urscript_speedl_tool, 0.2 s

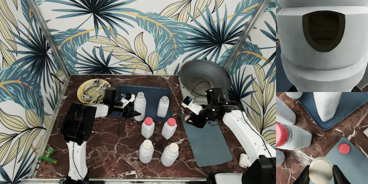R 274 726 390, -38 88 28, 64 3 77, 39. L 12 773 474, 99 15 -5, -4 -10 -99, 59. Camera 884, 1 79 61, 100 -1 0

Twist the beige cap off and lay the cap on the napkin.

speedl(in_tool([-0.071, 0.109, 0.055, -0.25, 0.00, 0.43]), a=5) # right
rq_move(255) # right
speedl(in_tool([0.005, -0.111, 0.078, 0.14, 0.00, 0.02]), a=5) # left
rq_move(205) # left
